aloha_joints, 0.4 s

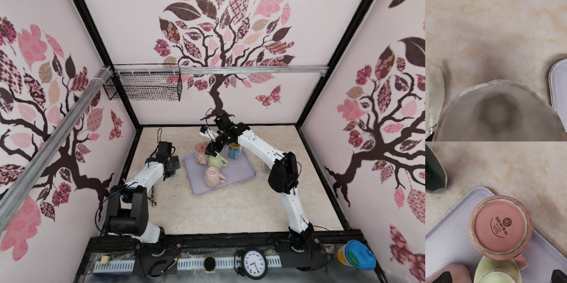R joints 36 130 126 -52 -15 -21, 433 66 157, 27 52 -81, 88 -47 -1, 93. L joints -5 87 54 -25 -10 -16, 372 302 88, 54 14 -83, 24 -97 -1, 84. Camera -138 75 877, 64 -2 -76, -3 -100 0
[-0.095, 1.526, 0.937, -0.430, -0.183, -0.287, 0.89, 0.629, 2.264, 2.192, -0.916, -0.262, -0.374, 0.99]

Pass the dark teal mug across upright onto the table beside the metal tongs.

[-0.095, 1.548, 0.934, -0.421, -0.179, -0.287, 0.70, 0.627, 2.283, 2.200, -0.879, -0.282, -0.400, 1.00]
